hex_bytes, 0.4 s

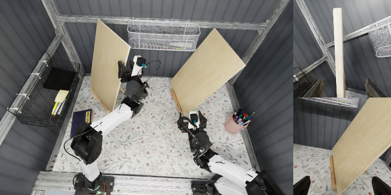R 233 742 404, -1 1 100, 99 -16 1, 91. L -99 541 572, -44 -23 87, 77 40 50, 56. Camera 953, 0 82 57, 100 -1 0

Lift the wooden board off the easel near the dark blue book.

8008008008008008000007FA7EE8ED85A8007FE62B
